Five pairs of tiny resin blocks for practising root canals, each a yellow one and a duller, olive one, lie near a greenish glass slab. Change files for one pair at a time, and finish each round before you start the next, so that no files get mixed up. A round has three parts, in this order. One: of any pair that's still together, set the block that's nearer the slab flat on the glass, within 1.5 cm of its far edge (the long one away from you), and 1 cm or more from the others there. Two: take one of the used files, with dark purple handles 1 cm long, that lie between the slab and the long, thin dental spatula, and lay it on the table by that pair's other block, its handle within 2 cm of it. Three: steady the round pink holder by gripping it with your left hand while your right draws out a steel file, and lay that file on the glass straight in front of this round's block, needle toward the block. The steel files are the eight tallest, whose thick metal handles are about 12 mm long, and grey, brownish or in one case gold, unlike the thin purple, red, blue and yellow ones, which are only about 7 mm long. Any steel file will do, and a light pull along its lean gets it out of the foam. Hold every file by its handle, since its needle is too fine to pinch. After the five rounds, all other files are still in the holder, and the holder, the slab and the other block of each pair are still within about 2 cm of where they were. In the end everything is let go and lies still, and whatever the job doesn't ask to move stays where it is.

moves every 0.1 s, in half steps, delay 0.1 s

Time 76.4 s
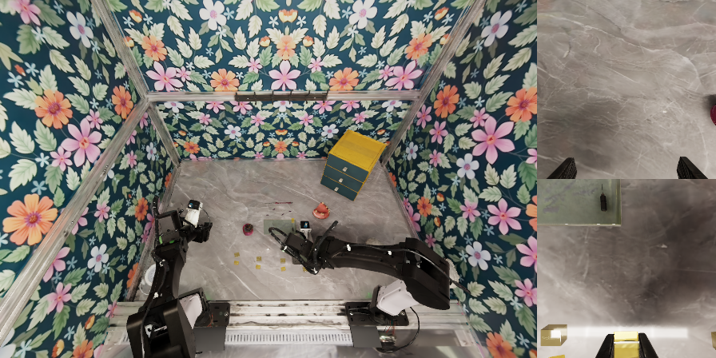C551 R534712332499590543600498505016 L435697355519566573597500475069

R480492542499436498490
R472490543501434502490
R466490544501434504490
R462490546501432504490
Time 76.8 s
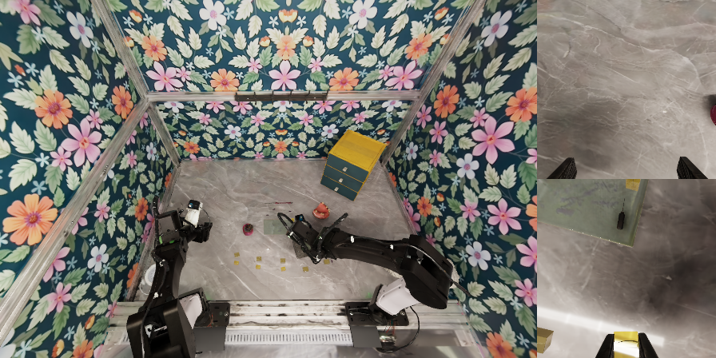C551 R533712338490591540595497531016 L435697355519566573597500475069

R459492549502432506490
R461492548504432505490
R463492548504432505490
R462492546502432506490
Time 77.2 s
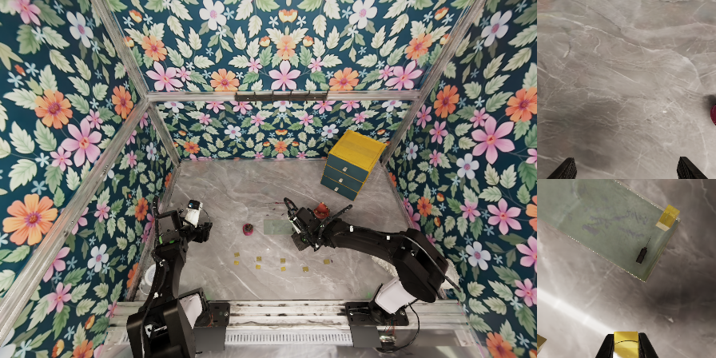C551 R530712346479592534582498557017 L435697355519566573597500475069

R463494543502432506490
R465494541502432506490
R466496538502432506490
R470496537499432504490
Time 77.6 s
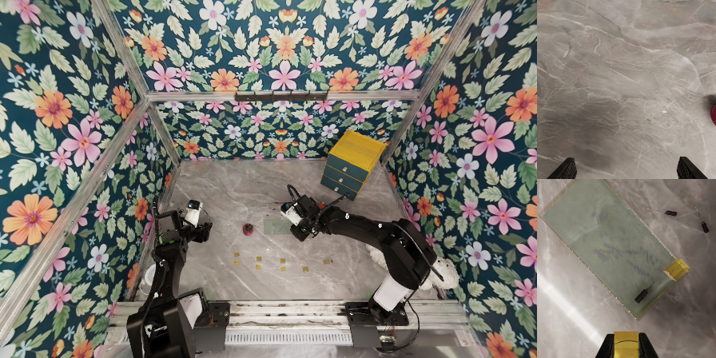C551 R527712354471591528566498575017 L435697355519566573597500475069

R473498534499434504490
R476500529497434503490
R476500524497434503490
R476502524495434504490
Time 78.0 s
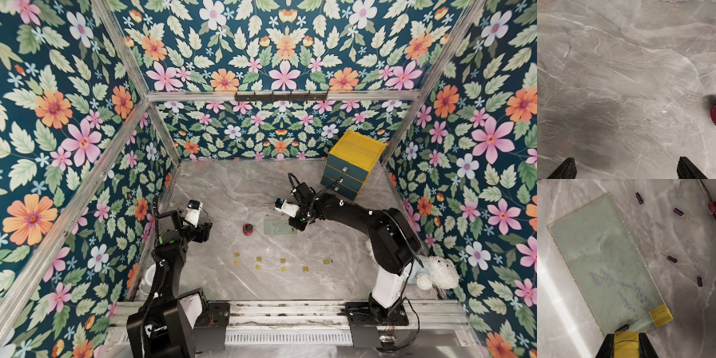C551 R522712363463591518539497592017 L435697355519566573597500475069

R480504523495434504490
R485518511493446504490
R491528497493458504490
R495532485492470502490
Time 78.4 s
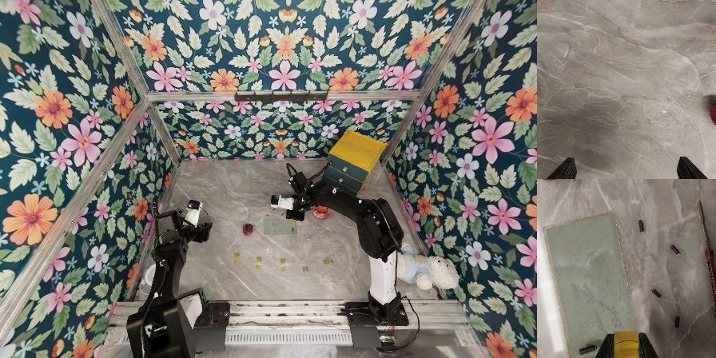C551 R520714370459591509516497599017 L435697355519566573597500475069

R494528487493476504490
R492520494496482506490
R491514499496486508490
R492514501496488508490
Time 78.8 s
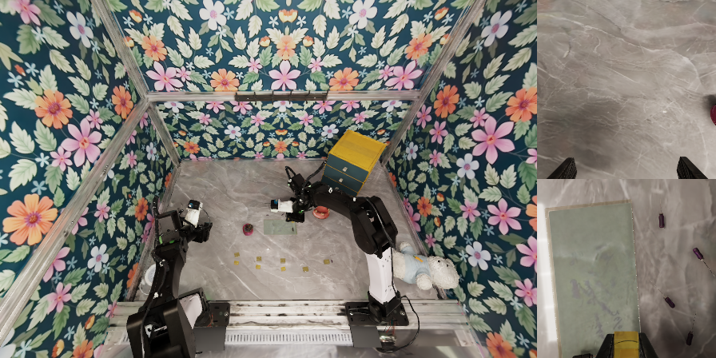C551 R520718369460592504507499600017 L435697355519566573597500475069

R490514501496488508490
R490514501498490507490
R491508499498492507490
R493502498498494507490
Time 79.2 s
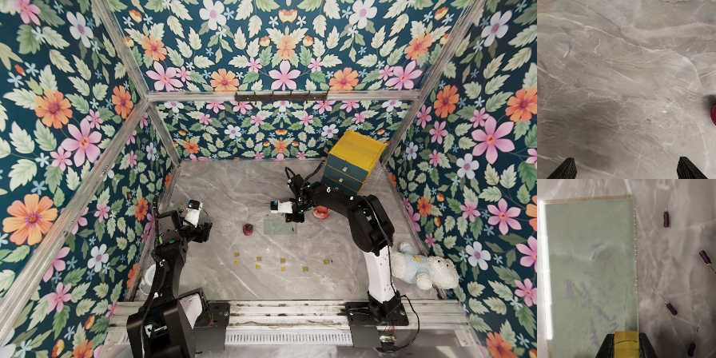C551 R520720369460592503504499600017 L435697355519566573597500475069

R493500498496494508490
R492500496496496508490
R492500496496496508490
R494502496496496506490
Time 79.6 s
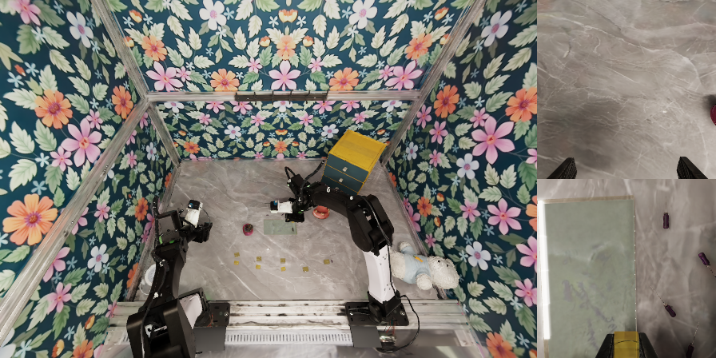C551 R519720369459591502503499600017 L435697355519566573597500475069

R494502496496496506490
R497502497
hold
hold
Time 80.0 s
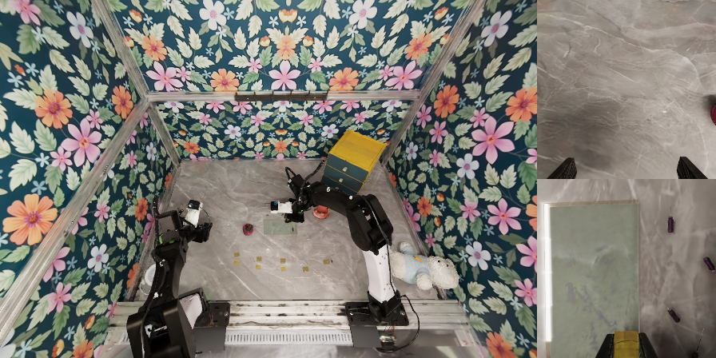C551 R519721369457590500501501600017 L435697355519566573597500475069

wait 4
R500504500
R501510497
R501508497
R501510497
R501510497
R501510497
R501508497
R501508497
R503508497
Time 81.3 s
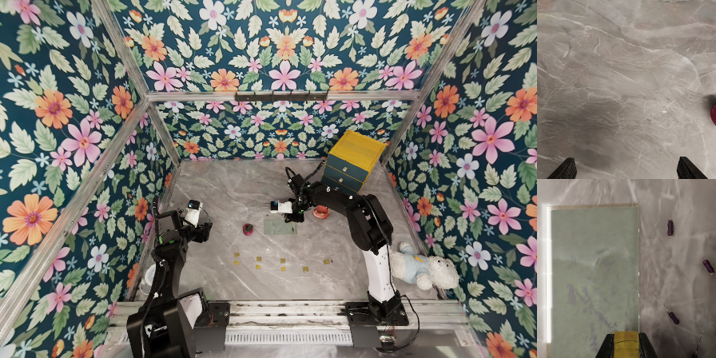C551 R519721369457590500501500600017 L435697355519566573597500475069

R503508495
R503508495
R503506495
hold
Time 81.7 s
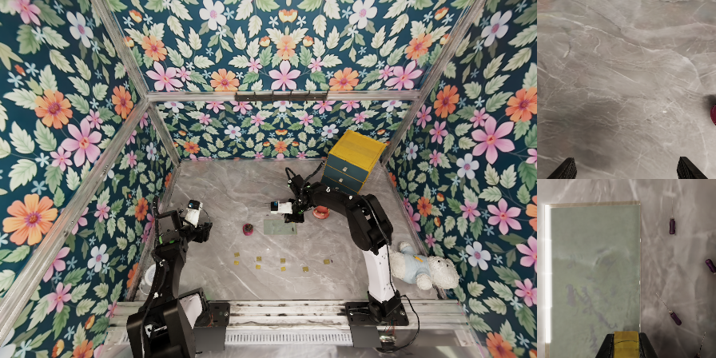C551 R519721369457590500501501600017 L435697355519566573597500475069

hold
hold
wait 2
R500500500502502499514
R501500502502502499508
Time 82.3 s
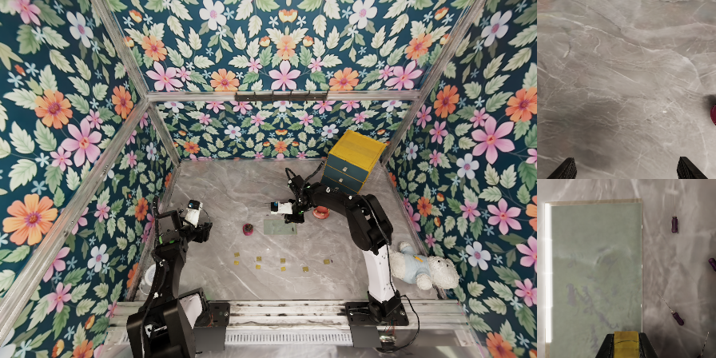C551 R519722369457590500501501600017 L435697355519566573597500475069

R501498502502500499506
R501494504
R499494504
R499494504
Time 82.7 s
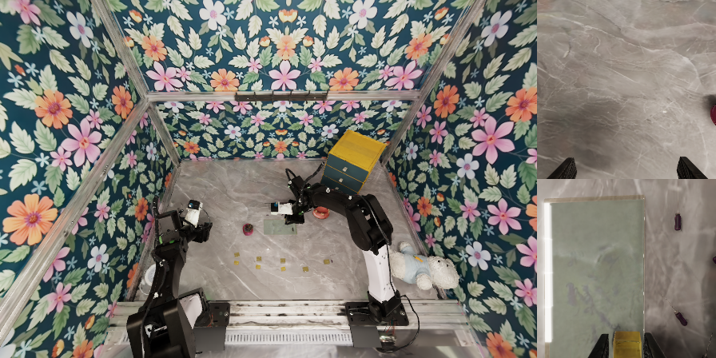C551 R519722368457590500501501600024 L435697355519566573597500475069

R499494504
R499494504
R499494503
R499458503
R500424500500500500500
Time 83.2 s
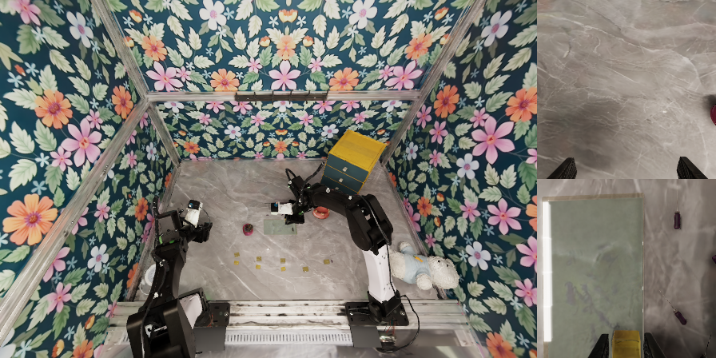C551 R519722369457590500501500600024 L435697355519566573597500475069

R509420520500512494500
R523428533500524487500
R534458542498536482500
R546482544495542477500
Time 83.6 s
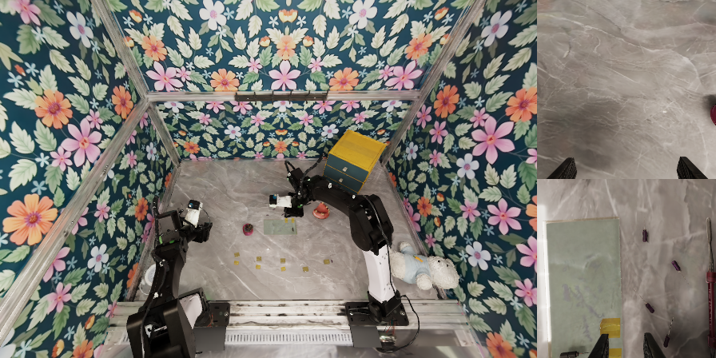C551 R518713373459591504506498600024 L435697355519566573597500475069

R539500531492532482500
R538524526490528482500
R533542517488526483500
R529544518491524484500
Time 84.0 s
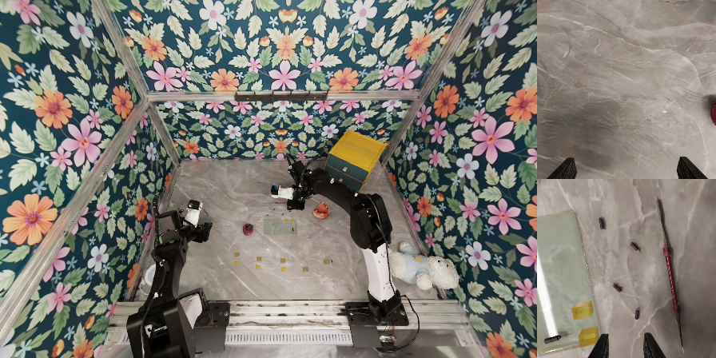C551 R523711380468594510522497597024 L435697355519566573597500475069

R526536521494522487500
R520522517497516490500
R512518511498510494500
R506520506497506497500
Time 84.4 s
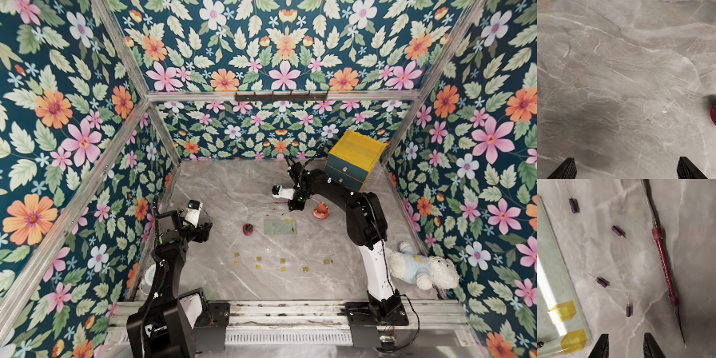C551 R525715382473596511529497596024 L435697355519566573597500475069

R501526504
R501530502
R498530501
R497526503499502498500
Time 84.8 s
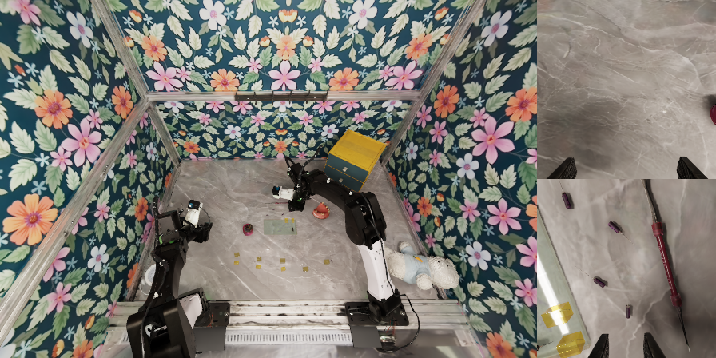C551 R525717382474596510530498595024 L435697355519566573597500475069

R499522503
R501520502
R502520499
R503520497
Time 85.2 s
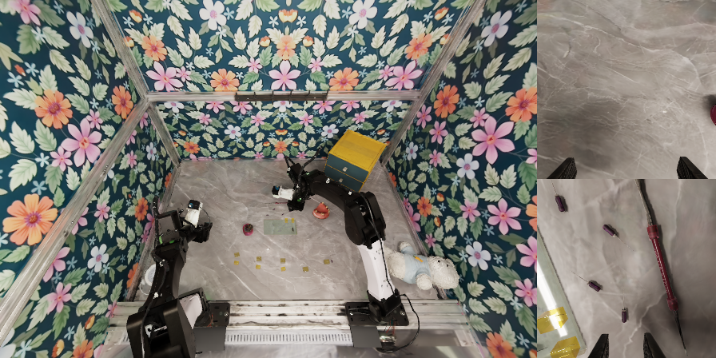C551 R525717383474596511531497595024 L435697355519566573597500475069

R503522497
R503520497
R503520495
R503514495
R501506497
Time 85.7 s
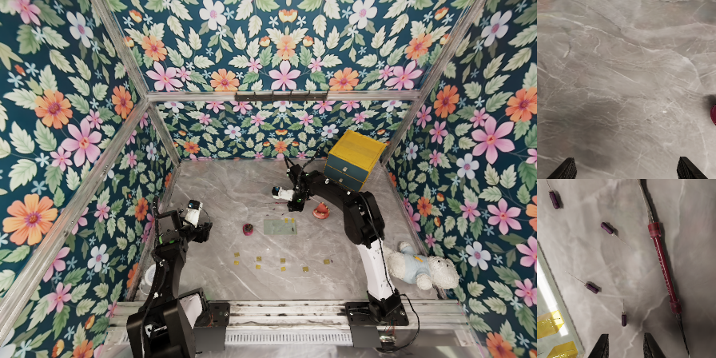C551 R525719383475596510531498595024 L435697355519566573597500475069

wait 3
R498500501
R494502502500502500500
R494510502
R495514504
R492516502
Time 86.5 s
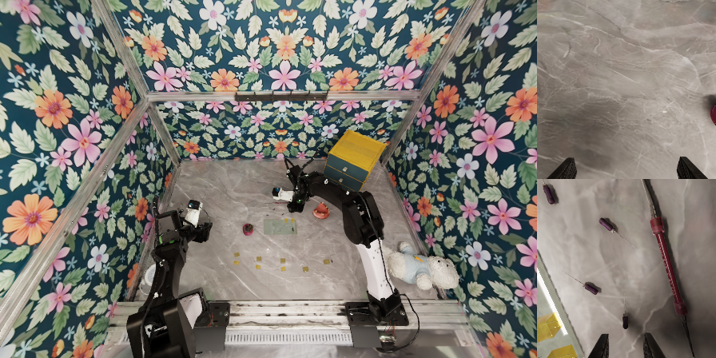C551 R525721383475596510532499595024 L435697355519566573597500475069

R492516502498500501500
R494516500
R493518498
R492508501
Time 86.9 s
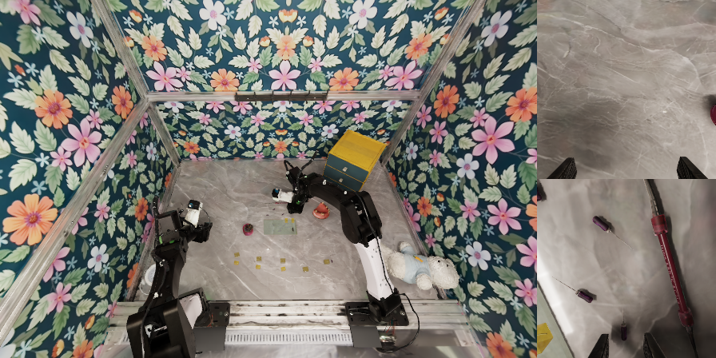C551 R525724383476597509533499594024 L435697355519566573597500475069

R490504501
R492502501
R493502498
R495502497
